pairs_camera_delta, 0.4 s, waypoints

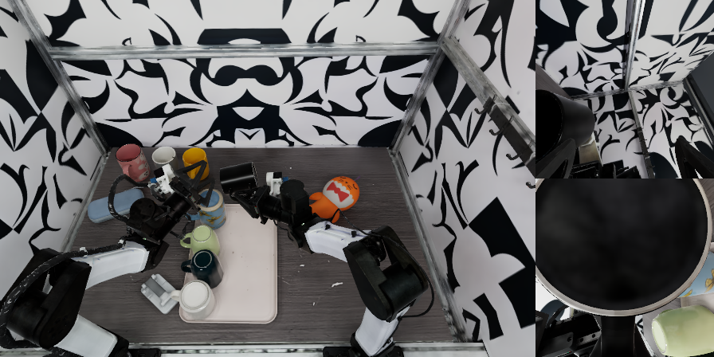R -79 51 864, -87 -25 43, 18 65 74, 15. L -160 -12 810, 60 -73 32, -7 -45 -89, 93. Camera 897, 0 -62 -78

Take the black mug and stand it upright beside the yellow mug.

R: position x=-3 y=-43 z=-44 rotation rx=+11.9 ry=-4.3 rz=+4.1 grip=-15 | L: position x=+1 y=+13 z=+16 rotation rx=-2.3 ry=-0.1 rz=+0.6 grip=+1
